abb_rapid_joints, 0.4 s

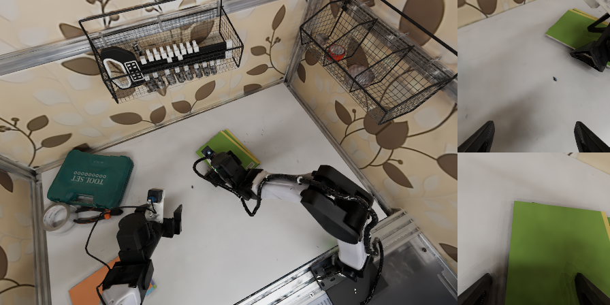R joints 30 121 69 9 16 -2, 475 -84 22, 73 11 -68, 32 -93 20, 84. L joints -22 91 43 7 9 8, 380 128 93, 65 -43 -63, -55 -83 0, 85. Camera 170 16 766, 40 -19 -90, -43 -90 1
T_ROB_R: MoveAbsJ [29.6,121.4,68.8,8.6,16.3,-1.7], vmax, fine, tool0;
T_ROB_R: g_MoveTo 84.3;
T_ROB_L: MoveAbsJ [-21.6,90.7,43.0,7.4,9.0,7.6], vmax, fine, tool0;
T_ROB_L: g_MoveTo 84.6;

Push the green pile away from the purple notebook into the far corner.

T_ROB_R: MoveAbsJ [23.4,119.5,66.0,8.1,11.2,-7.9], vmax, fine, tool0;
T_ROB_R: g_MoveTo 84.5;
T_ROB_L: g_MoveTo 84.9;
